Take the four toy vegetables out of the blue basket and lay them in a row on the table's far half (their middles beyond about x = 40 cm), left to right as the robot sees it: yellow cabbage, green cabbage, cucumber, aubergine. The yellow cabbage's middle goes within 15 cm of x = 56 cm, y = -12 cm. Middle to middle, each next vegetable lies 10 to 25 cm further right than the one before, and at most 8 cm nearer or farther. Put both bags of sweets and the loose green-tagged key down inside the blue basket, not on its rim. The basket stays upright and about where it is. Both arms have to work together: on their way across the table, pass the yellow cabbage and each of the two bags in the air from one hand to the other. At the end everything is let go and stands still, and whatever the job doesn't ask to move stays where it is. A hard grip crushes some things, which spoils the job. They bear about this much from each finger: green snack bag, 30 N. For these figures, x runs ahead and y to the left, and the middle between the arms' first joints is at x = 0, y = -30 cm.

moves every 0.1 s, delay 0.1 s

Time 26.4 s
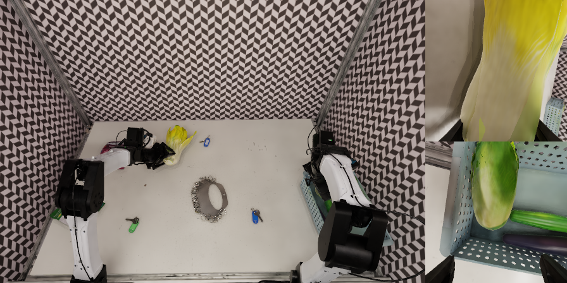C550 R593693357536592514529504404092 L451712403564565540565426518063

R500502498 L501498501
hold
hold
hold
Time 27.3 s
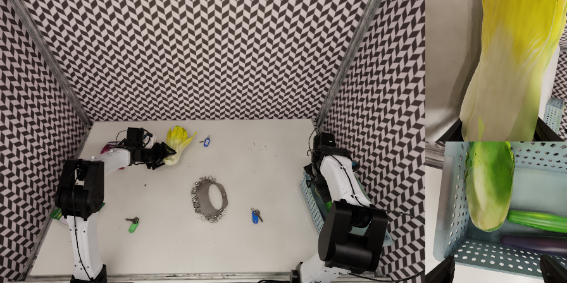C550 R594695355535593513527503404092 L451712403564565540565426518074

R520499508526494509500 L498496499
R520495516531492508500 L496493497
R519495520533490508500 L493491495
R516495523531489507500 L489486492
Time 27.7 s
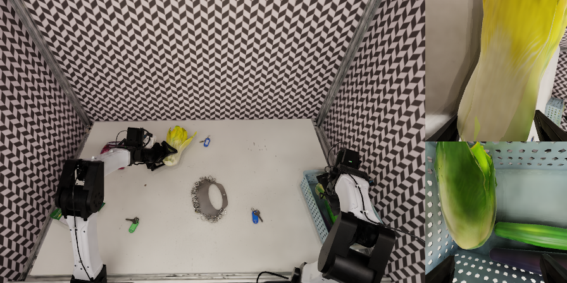C550 R602701350526593526521521405092 L451712403564565540565426518082

R513493526530488506500 L484482489
R510495531525489503500 L481477485
R508499534520490500500 L479476481
R506504535514491499500 L482476479
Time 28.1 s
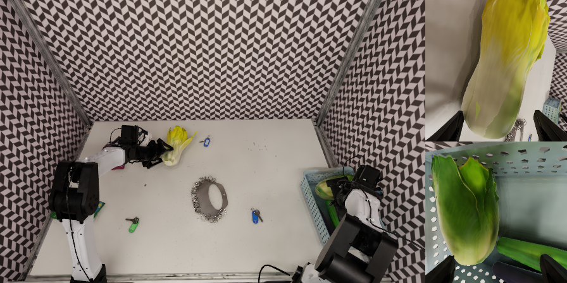C550 R608704351518588545521541411092 L447707403563565543564425517082

R505508531510493498500 L485478480497502499500
R504506526508494498500 L489482481497502499500
R502500522508495497500 L493488483496503499500
R502502519506496498500 L494489485497502500500
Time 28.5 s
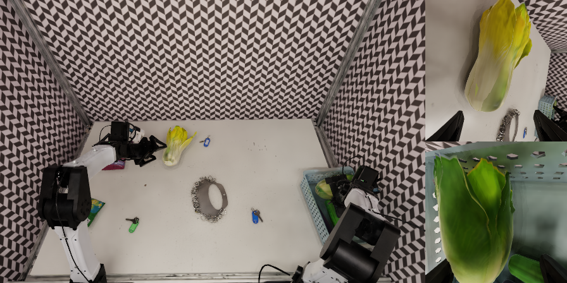C550 R609709357516585551523547415092 L442699400563564543564425517082

R501504517505496498500 L495489487497502500500
R500505515504497499500 L495486490
R500507512502497499500 L495484492
R500508509 L495483494
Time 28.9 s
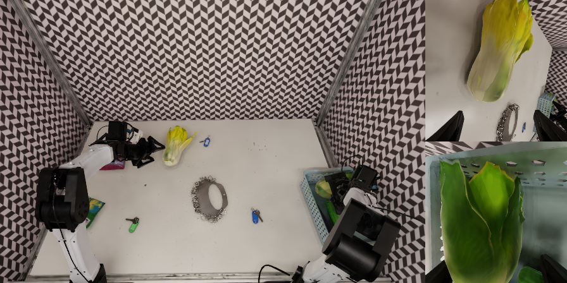C550 R610710361516582555525550417092 L441698398563566541564426519082

R501509508 L496482494
R501510506 L496482494
R500509503 L497485494
R499508501 L497488495
